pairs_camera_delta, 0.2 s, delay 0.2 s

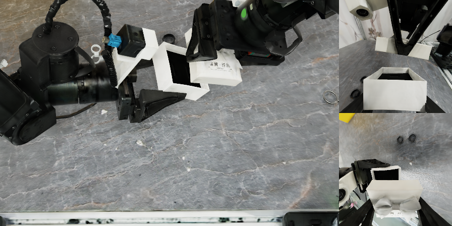R 65 -80 637, -43 32 85, 90 5 44, 72. L 4 -55 692, 96 -9 25, 20 88 -42, 68. Camera 692, -2 -42 -91

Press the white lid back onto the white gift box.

R: position x=-19 y=-1 z=-3 rotation rx=+1.6 ry=-2.4 rz=+1.6 grip=-3 | L: position x=+0 y=+0 z=+0 rotation rx=+0.1 ry=+0.0 rz=+0.0 grip=-4
